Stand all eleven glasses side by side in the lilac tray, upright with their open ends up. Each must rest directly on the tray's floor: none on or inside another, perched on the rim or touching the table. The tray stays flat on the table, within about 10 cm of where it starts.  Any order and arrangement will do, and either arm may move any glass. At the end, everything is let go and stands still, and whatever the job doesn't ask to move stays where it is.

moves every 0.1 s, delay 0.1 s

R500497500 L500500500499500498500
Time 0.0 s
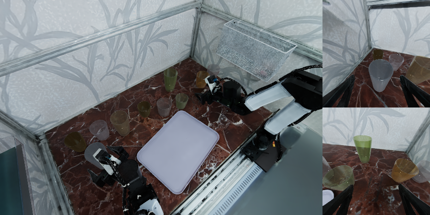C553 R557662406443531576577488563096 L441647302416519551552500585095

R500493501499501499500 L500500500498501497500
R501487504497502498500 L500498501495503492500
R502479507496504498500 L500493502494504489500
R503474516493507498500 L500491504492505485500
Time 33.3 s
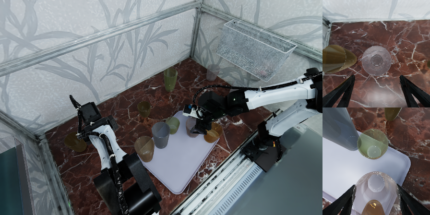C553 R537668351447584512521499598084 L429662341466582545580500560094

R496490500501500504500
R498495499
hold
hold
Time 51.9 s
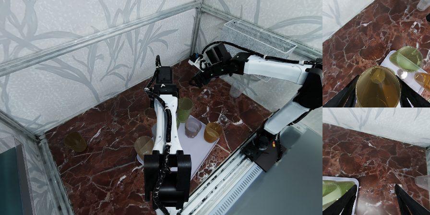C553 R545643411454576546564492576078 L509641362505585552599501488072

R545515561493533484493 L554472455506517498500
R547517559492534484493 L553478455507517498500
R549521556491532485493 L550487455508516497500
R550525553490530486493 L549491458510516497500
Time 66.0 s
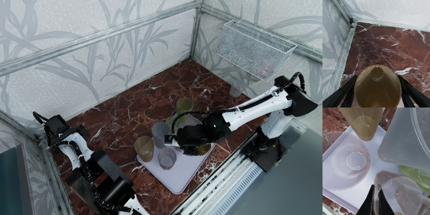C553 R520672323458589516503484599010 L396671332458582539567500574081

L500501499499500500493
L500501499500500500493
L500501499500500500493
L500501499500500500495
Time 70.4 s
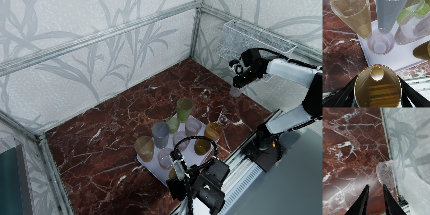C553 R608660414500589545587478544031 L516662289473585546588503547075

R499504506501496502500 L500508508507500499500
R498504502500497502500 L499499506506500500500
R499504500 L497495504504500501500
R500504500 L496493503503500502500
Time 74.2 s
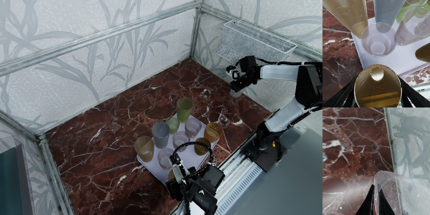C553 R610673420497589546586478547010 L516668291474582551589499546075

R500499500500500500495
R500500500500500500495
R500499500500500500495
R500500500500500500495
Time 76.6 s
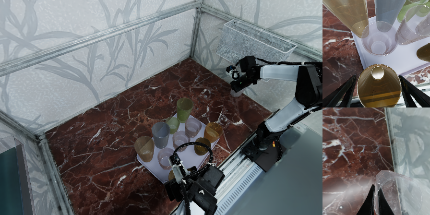C553 R610674419497589546586479547009 L516669291474582550589500546088

hold
R498492500 L501491501
R496486498 L500484501
R491474491 L499472500
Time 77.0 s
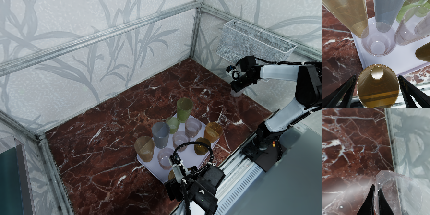C553 R610673419497589545586479547009 L516666291475582551589499546088

R485464483 L497465499
R480460470501500501500 L491465499500498501500
R478462459500500501500 L484469500499497502500
R477471445498496500500 L465473501498494503507
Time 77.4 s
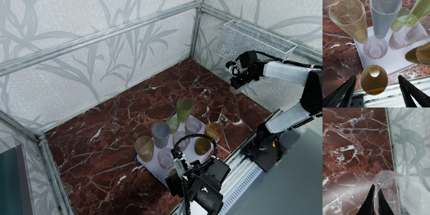C553 R602660414493587549584479550009 L516654293475581553588496548088

R476476437496493499500 L451473504498492503507
R475479432495490499500 L438472503499489503500
R476483430495487498500 L435471502499490503500
R477485430495485498500 L438474501499493503500
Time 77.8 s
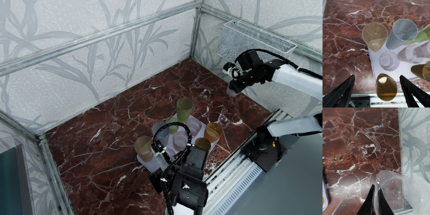C553 R590650394483587546575481563009 L496645295464581547577497564094

R478485431495483498500 L442475503499496503500
R478484433496481498500 L454479505499501502500
R477484435497480498500 L463480509501504502500
R477486436497478498500 L477486511501507501500
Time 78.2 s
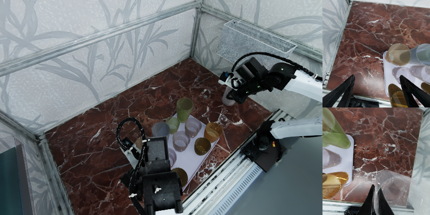C553 R579644371471588537554484582009 L476638293457581540569500573094

R476486438497478498500 L486490511502508501500
R475487440498478498500 L495493511503507500500
R473488442499478498500 L498494510503505501500
R470491443499479498500 L500495510504504501500
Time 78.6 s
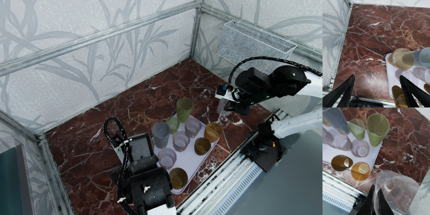C553 R568638348460589522524487596009 L473637294460582540572501569094

R468492444499479498500 L500495509504502501500
R465492445499480499500 L499495509504501501500
R462493445500480499500 L499495508504501501500
R460495443500481500500 L499495507504501500500
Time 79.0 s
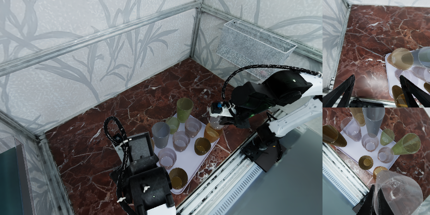C553 R557635328458590509496488599009 L473636295460582542573501568094

R456497441499481501500 L499497505
R454502441498483502500 L500498503
R453507442498485502500
R458518451499488502500
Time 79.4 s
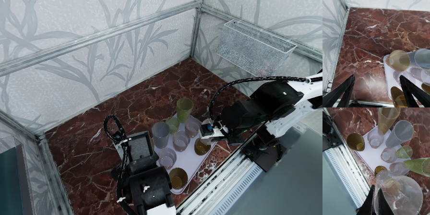C553 R543635309458591500477490597008 L473636296461581544574499567094

R462526459499490502500
R471537473499494502500
R476544481499497503500
R484553489500499503500
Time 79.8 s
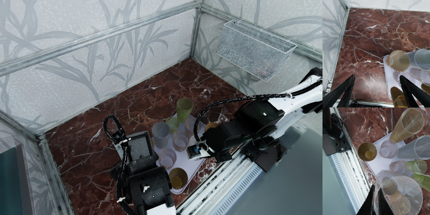C553 R534645300458591495470491595008 L473636296461580544574499567094

R489558493
R490551495
R490542495500499503500
R490528496500499504500
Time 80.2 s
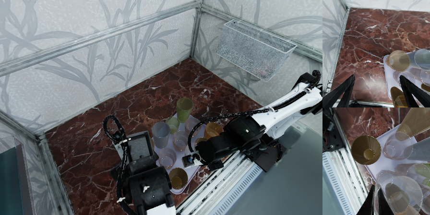C553 R533661299459591496469491595008 L473636296461580544574499567094

R492522497500499503500
R495515498
R497513499
R499512500
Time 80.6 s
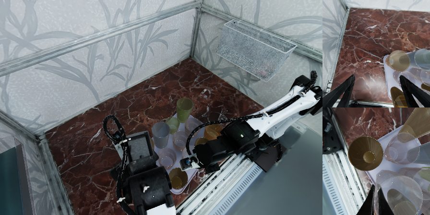C553 R531663298456590494469491595008 L473636296461580545574499567094

R501512501
R502513501
R502513501
R502511501
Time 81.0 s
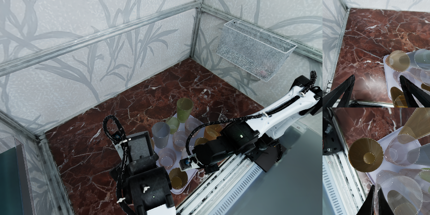C553 R531664298456590494469491595008 L473636296461580545574499567094

R502507501
hold
hold
hold
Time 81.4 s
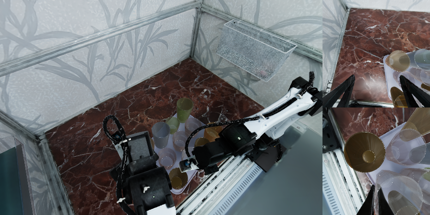C553 R532666298457590495468490594008 L473636296461580545574499567094

hold
hold
R500503500
R500506500500500499500
R500511500500500498500
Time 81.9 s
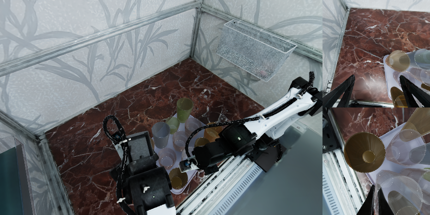C553 R532667298457590495469490594008 L473636296461580545574499567094

R500515499500500497500
R500515500500500497500
R501512500
R500506499
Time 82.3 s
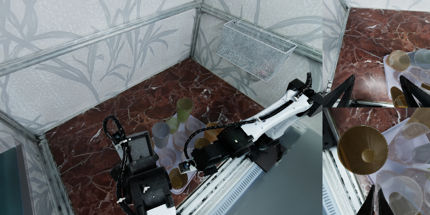C553 R532671298459591496468490594008 L473636296461581544574499567094

R499503499
R499502499
R500503499
R500503500
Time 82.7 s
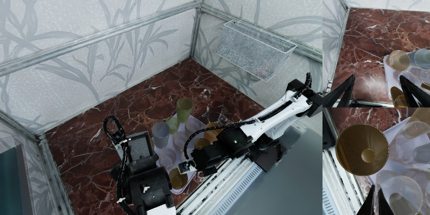C553 R532671298458591496468490594008 L473636296461581544574499567094

R501503500
R501503500499500499516
R501502500499500499516
R500501500499501499511
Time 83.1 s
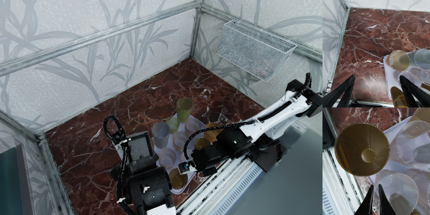C553 R531671298458591496468490594023 L473636296461581544574499567094

hold
hold
hold
hold
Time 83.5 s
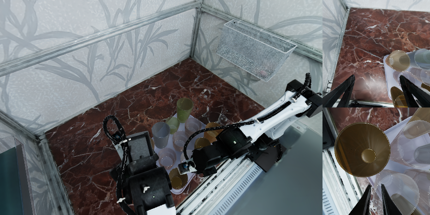C553 R532671298459591495468490594023 L473636296461581544574499567094

hold
R501492500
R501485500
R500472500
R499461500
R502458502
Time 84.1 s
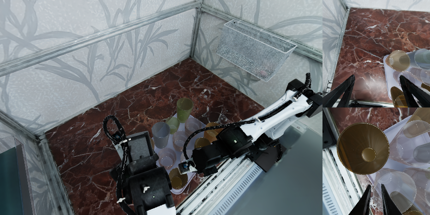C553 R531668298461592496468490594023 L473636296461581544574499567094

R508459505499502502500
R517464513498504503500
R522468519497506504500
R522474529497507505540
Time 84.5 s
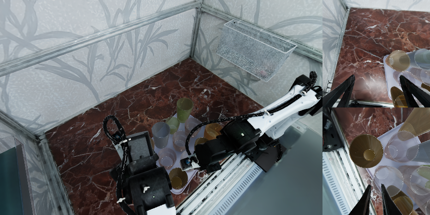C553 R534658299459591495470491595024 L473636296461581544574499567094

R522482539497509504540
R516489534498507503540
R512492524499504502532
R507493511499500502523
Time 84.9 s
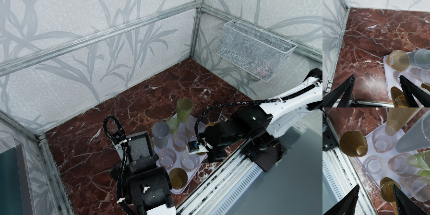C553 R539655310456590497479492598087 L473636296461581544574499567094

R505495505500499501508
R504495503
R504494502
R503494502
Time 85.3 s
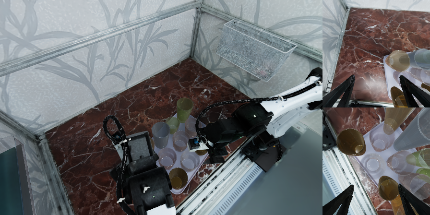C553 R540655310456590497479493597094 L473636296461581544574499567094

R503494502
R502494502
R502496502
R501499501
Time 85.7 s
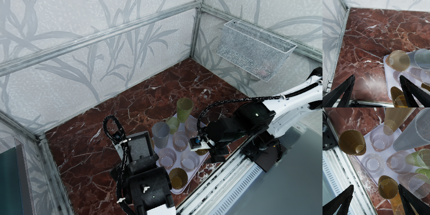C553 R540653311455589497478493597094 L473636296461581544574499567094

R501501501
hold
hold
hold
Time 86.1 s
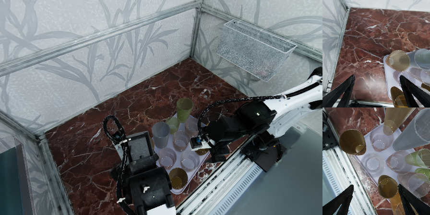C553 R540653311455589497478492597094 L473636296461581544574499567094

hold
hold
hold
hold
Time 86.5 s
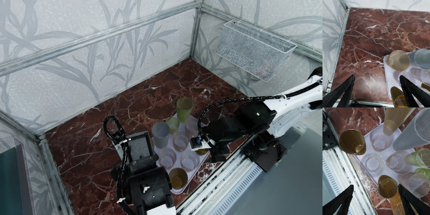C553 R540653311455589497478492597094 L473636296461581544574499567094

hold
hold
hold
hold
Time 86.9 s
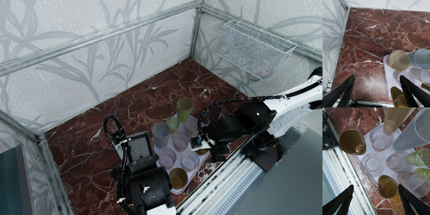C553 R540653311455589497478492597094 L473636296461581544574499567094

done
